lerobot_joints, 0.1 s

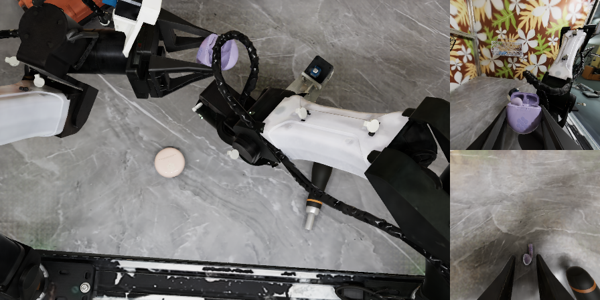R joints 52 115 66 -39 45 88, 302 -102 27, 57 -41 -71, -59 -80 -1, 31. L joints -18 99 38 75 72 -21, 287 44 234, -1 -100 9, -99 3 15, 49. Camera -6 5 803, 29 2 -96, 6 -100 0
{"right_j1.pos": 51.5, "right_j2.pos": 114.7, "right_j3.pos": 66.0, "right_j4.pos": -39.0, "right_j5.pos": 44.7, "right_j6.pos": 87.7, "right_grip.pos": 33, "left_j1.pos": -18.0, "left_j2.pos": 98.6, "left_j3.pos": 37.8, "left_j4.pos": 75.1, "left_j5.pos": 71.7, "left_j6.pos": -21.3, "left_grip.pos": 52}

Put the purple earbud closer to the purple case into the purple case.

{"right_j1.pos": 51.5, "right_j2.pos": 115.8, "right_j3.pos": 64.0, "right_j4.pos": -36.1, "right_j5.pos": 44.3, "right_j6.pos": 86.7, "right_grip.pos": 32, "left_j1.pos": -18.0, "left_j2.pos": 98.6, "left_j3.pos": 37.8, "left_j4.pos": 75.1, "left_j5.pos": 71.7, "left_j6.pos": -21.3, "left_grip.pos": 40}
